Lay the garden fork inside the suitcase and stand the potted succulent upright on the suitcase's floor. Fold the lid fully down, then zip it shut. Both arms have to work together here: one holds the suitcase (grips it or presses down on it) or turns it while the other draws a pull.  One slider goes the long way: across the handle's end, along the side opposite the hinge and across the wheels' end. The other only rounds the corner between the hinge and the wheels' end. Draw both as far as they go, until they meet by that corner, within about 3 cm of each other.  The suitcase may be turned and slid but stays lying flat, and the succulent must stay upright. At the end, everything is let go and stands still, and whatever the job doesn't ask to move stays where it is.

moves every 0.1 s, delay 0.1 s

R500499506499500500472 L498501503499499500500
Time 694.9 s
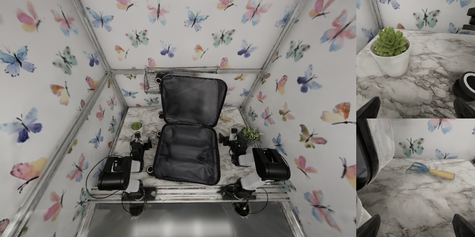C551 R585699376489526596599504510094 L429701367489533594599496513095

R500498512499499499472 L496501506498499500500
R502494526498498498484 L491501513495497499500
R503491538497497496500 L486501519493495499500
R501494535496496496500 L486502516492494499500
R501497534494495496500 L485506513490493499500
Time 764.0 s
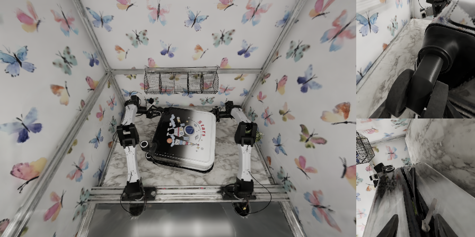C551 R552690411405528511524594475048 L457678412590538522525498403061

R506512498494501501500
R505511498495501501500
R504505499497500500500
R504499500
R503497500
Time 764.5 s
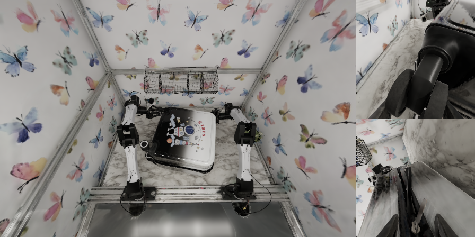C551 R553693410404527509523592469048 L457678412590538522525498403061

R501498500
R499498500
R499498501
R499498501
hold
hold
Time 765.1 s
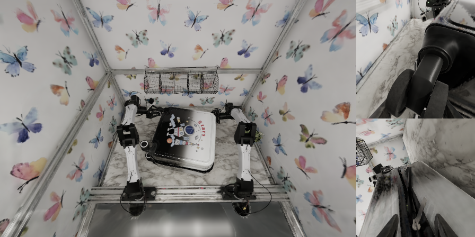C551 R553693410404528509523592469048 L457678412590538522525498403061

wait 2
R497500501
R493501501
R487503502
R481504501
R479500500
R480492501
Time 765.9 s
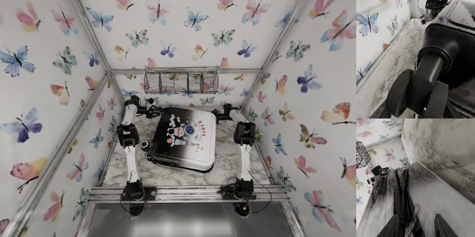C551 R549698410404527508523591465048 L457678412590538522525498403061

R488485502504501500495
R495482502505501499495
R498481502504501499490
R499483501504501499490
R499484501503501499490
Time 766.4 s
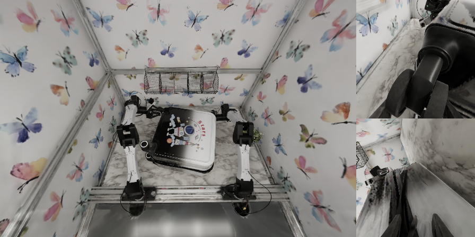C551 R547698411404527509523591466036 L457678412590538522525498403061

R499484500503501499490
R499486500503500499490
R498487499502500500490
R498486499503500501490
R497485499503499502490
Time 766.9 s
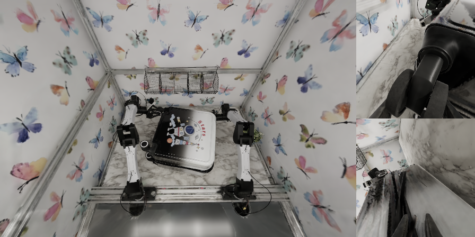C551 R547699411405530510525591466021 L457678412590538522525497403061

R497484499503499503491
R496482500503498504492
R496482499503498505494
R496480499503498506495
R495481499503498506495
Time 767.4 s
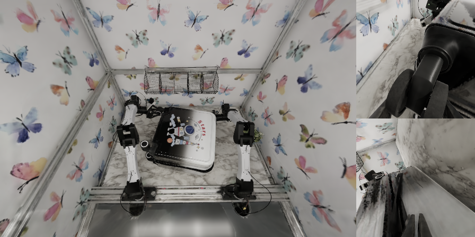C551 R548697411406531511526591467004 L457678412590538523525497403061

R496500499
R499529500493501497500
R505545503491503494500
R508546504491503493500
R512543503492505492505
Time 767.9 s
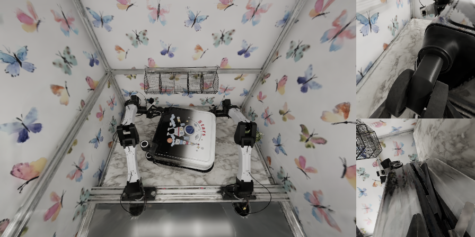C551 R544685410403521509518595474000 L457678412590538523525498403061

R513534502494506492500
R515519500497510492500
R517513501498514491500
R519514501497518489500
R519514504496521489500
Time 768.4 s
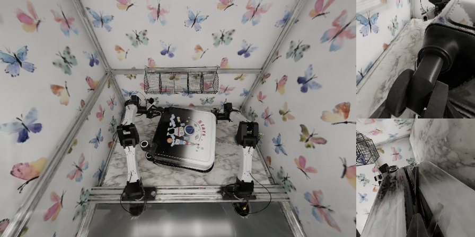C551 R550690409404522517517594470000 L457678412590538523525498403061

R517514505496522490500
R517514505495523491500
R518514504494524492500
R518514503493524492500
R519514502493525493500
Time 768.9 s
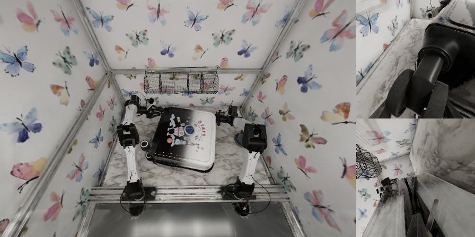C551 R554690408410528535516593467000 L457678412590538523525498403061

R521514500493526494500
R521514499494526495500
R522514498494526496500
R522514497494527497500
R522514496494527497500
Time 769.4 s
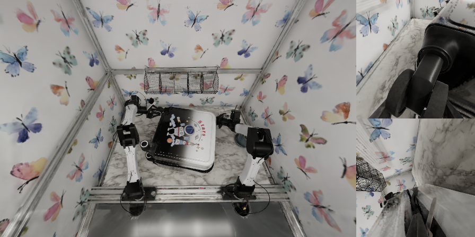C551 R558690405422531554510592463000 L457678412590538523525498403061

R521514494494527497500
R521514494494527498500
R520515492494528498500
R519515491494527498500
R519515490493527498500
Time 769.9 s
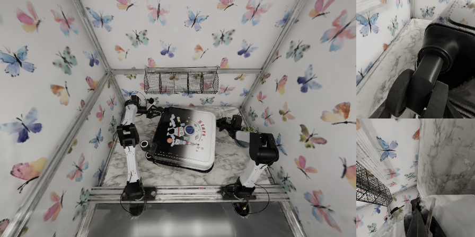C551 R563690402438531572501592460000 L457678412590538523525498403061

R518515490493526498500
R516515492493522499500
R515515492494520499500
R515515491494518499500
R515515489494519498500
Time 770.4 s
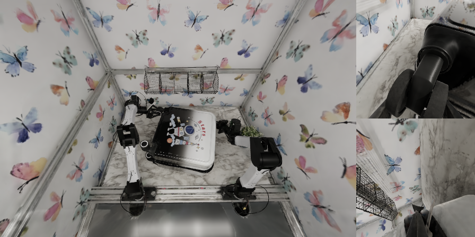C551 R565690399454532583492591460000 L457678412590538523525498403061

R514515490494516498500
R513515491494516498500
R513515490494515498500
R512515491494513498500
R512515492494510498500
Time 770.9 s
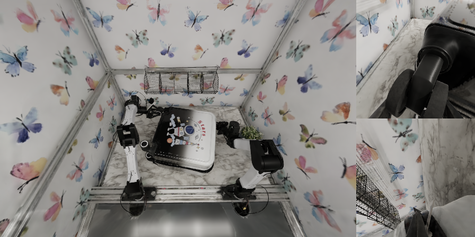C551 R567691397464532588487591462000 L457678412590538523525498403061

R510515494494508498500
R510515494494507497500
R509515494494507497500
R509515494494506497500
R508515494494505498500
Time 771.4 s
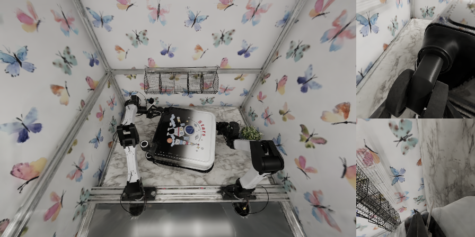C551 R568691397469532589485591462000 L457678412590538523525498403061

R506514495495504498500
R504510496496502499500
R501489506504501500500
R499477512509500501500
R498476512510499501500
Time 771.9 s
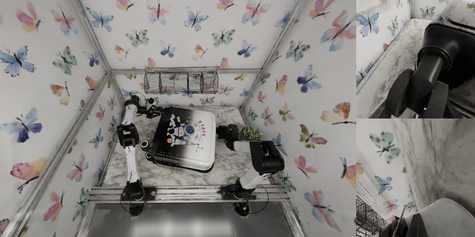C551 R570700392473545585486586450000 L457678412590538523525498403061

R498477512509499501500
R498480510508499501500
R498487506506499501500
R498494502503499500500
R498499500
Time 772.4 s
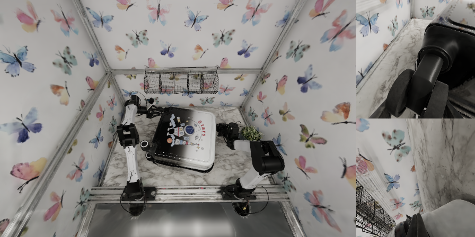C551 R570695395473538589485589458000 L457678412590538523525498403061

R499501499
R499502499
R499502499
R499502499
R499502499
R500502499
R500502499
R500502499
R500502499
R502496499
R504490499
R504484500499496499500
R505476502500492498500
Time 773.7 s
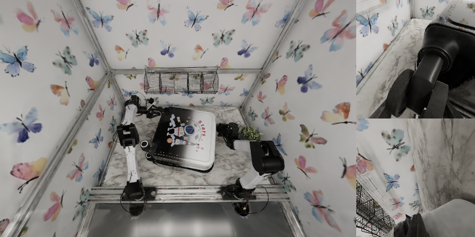C551 R569695395472540587486589456000 L457678412590538523525498403061

R503477504501486495500
R501485503500481493500
R497494500499478492500
R494499498497475492500
R492504497496474491500
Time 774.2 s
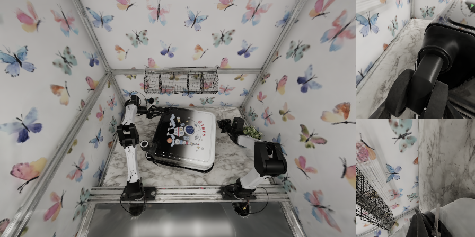C551 R571687398458539582501590457000 L457678412590538523525498403061

R492507497496473491500
R492508495495473491500
R493508494495473491500
R493507493495473492500
R494508492495474492500
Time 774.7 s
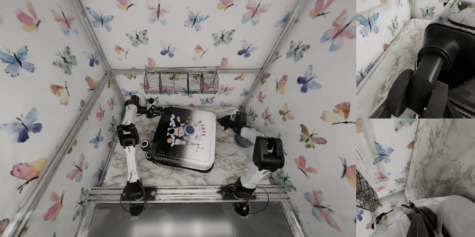C551 R569686401441547566525588460000 L457678412590538523525498403061

R493510490495473492500
R492511489494473492500
R492511488494473492500
R492511486493474493500
R493511484493474493500
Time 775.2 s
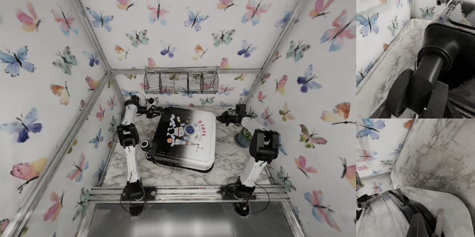C551 R567686403431555547546583469000 L457678412590538523525498403061

R493511483492475493500
R493511483492476494500
R492511481492476495500
R489516478492482497500
R487520476492488499500
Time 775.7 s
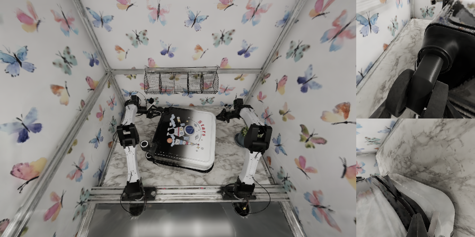C551 R566688404427564525562577485000 L457678412590538523525498403061

R488521474492495501500
R491522478493499501500
R498513478495507501500
R503498481499513501500
R505488479500519501500
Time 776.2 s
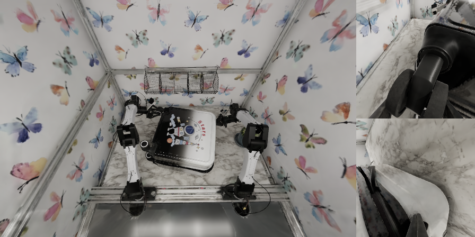C551 R563698397427566519563575481000 L457678412590538523525498403061

R506485482501523502500
R505489485500525502500
R505492487500526503500
R503493488500527503500
R500494486500527503500
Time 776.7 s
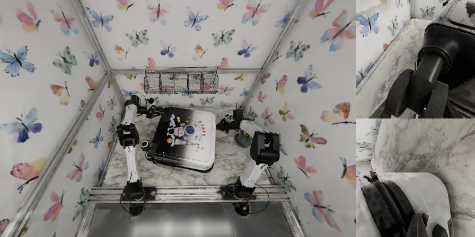C551 R565696387436566540555576465000 L457678412590538523525498403061

R498494483500525503500
R496494480500523504500
R494494476501518504500
R492495473501514505500
R491495472501509505500
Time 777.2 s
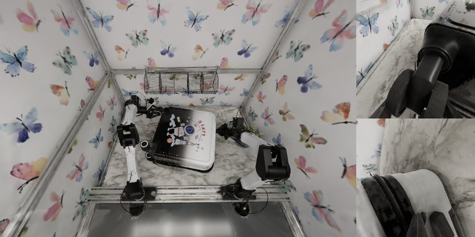C551 R565695379449565557545576453000 L457678412590538523525498403061

R490496471501506506500
R489498470501504506500
R488499468501503506500
R488500466500502505500
R488501465499501504500
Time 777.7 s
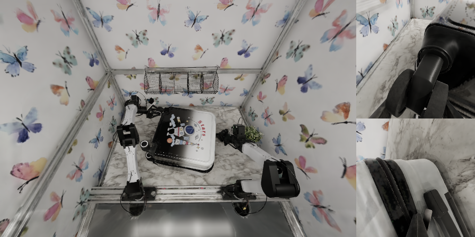C551 R563694370452561563539579454000 L457678412590538523525498403061

R488501465498500504500
R488503465497500504500
R488505463496502504500
R488508463495504504500
R489509470494503504500
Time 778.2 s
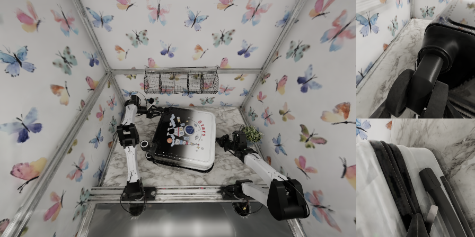C551 R561692358455558568537582456000 L457678412590538523525499403061

R490509474493504504500
R490509476493504504500
R493511476494506503500
R494512476493505503500
R495513480493504503500
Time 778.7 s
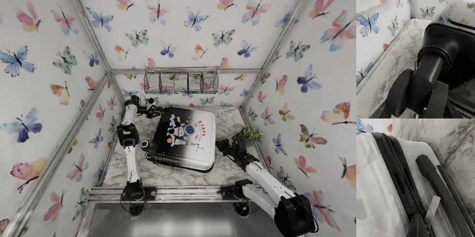C551 R559690352460556572533582454000 L457678412590538523525498403061

R495514482493503503500
R495514482493502503500
R495514481493502502500
R495514481493501502500
R496514484494500502500
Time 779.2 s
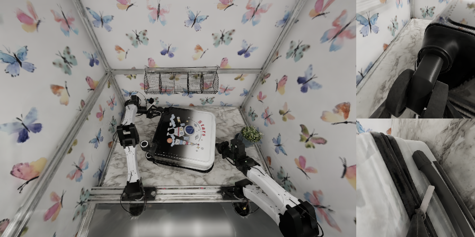C551 R558690349462557573530582452000 L457678412590538523525498403061

R497513488494499502500
R497512491495499502500
R498510492496499502500
R498509493496499502500
R498509493496499502500
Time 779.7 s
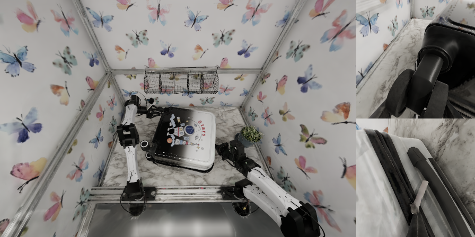C551 R558692347462558572530581450000 L457678412590538523525498403061

R498507494497499501500
R498504496
R499501498
hold
hold
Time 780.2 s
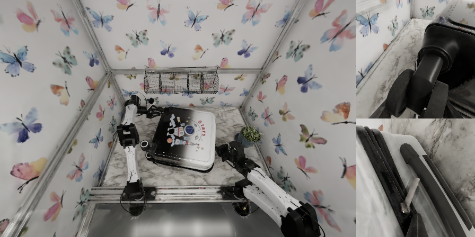C551 R557694345461560570530580447000 L457678412590538523525498403061

hold
R502495500500497500500
R504491500499495499500
R507485504498489498500
R510478509498485496500
R509475515499481495500
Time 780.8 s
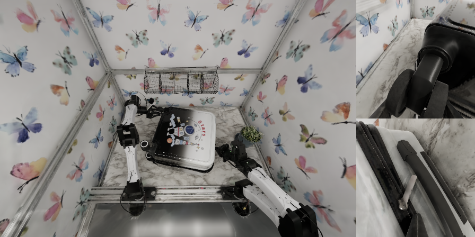C551 R559691346456562565532579447000 L457678412590538523525498403061

R505483514498477493500
R502492514497475493500
R502496516498475493500
R501500517499476494500
R501501517500478494500
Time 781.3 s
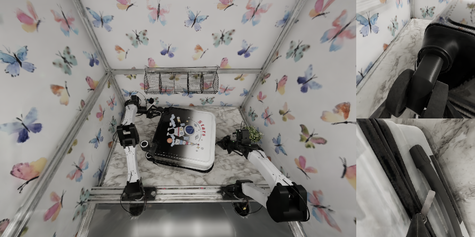C551 R561689353445569547549572451000 L457678412590538523525498403061

R499505515500481495500
R498508514501485495500
R497510509501490496500
R496510505502493497500
R496504497503496498500
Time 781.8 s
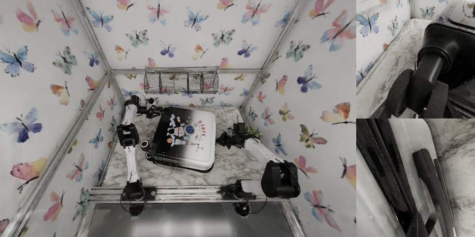C551 R560694357441573535559569458000 L457678412590538523525498403061

R494502490503497499500
R493502482502498499500
R494498478
R493498474
R492499473
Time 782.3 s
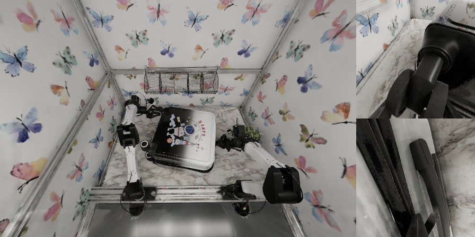C551 R559694352442572537561569462000 L457678412590538523525498403061

R491501471
R491503469496498501500
R491504467495498501500
R491504466495499502500
R491505466494499502500
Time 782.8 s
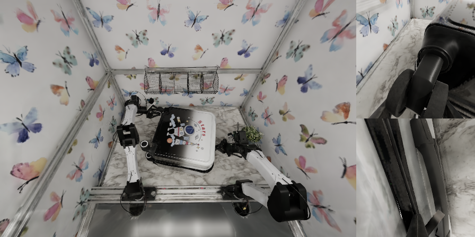C551 R556693343442571540562570464000 L457678412590538523525498403061

R492506467494499501500
R494506475493499501500
R495507477493499501500
R495507478493499501500
R495507478494499501500
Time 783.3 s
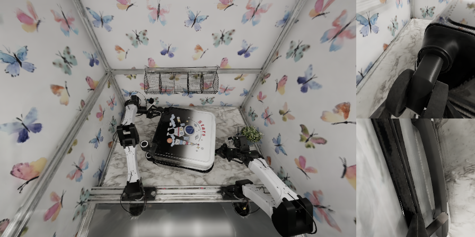C551 R555693337442571540562570464000 L457678412590538523525498403061

R495507479494499501500
R496507483494499501500
R496507483493499500500
R496506483493498500500
R496506482493498499500
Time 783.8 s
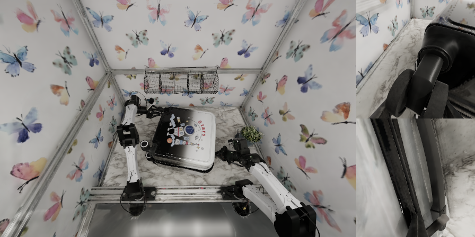C551 R554693332443572539562569463000 L457678412590538523525498403061

R496506483494498500500
R497505487495499500500
R497505490495499501500
R497505492495499501500
R498504493496499501500
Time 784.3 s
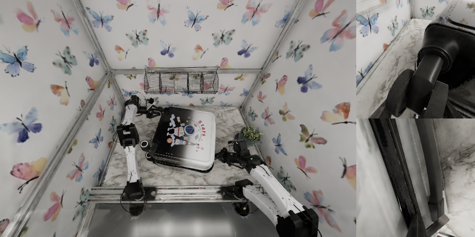C551 R554693330443573538563568463000 L457678412590538523525498403061

R498503493497498501500
R498503494497498501500
R498503495497499501500
R498502496
R499501497
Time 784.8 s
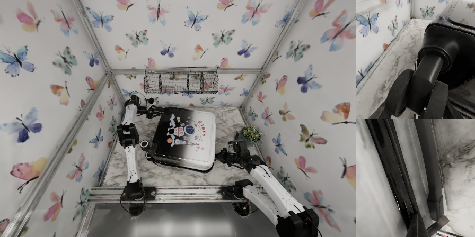C551 R553693329443573537563568462000 L457678412590538523525498403061

hold
hold
hold
hold
R498500496503502501500
R497500492505504501500
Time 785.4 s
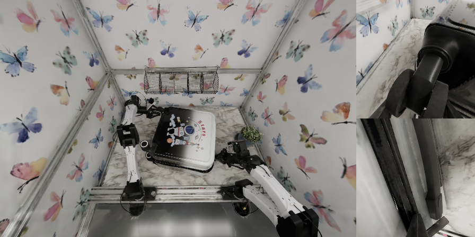C551 R553694328443574535562567460000 L457678412590538523525498403061

R497501486507507501500
R496497486509511501500
R497498487507512499500
R498497490505512498500
R498498491503509494500
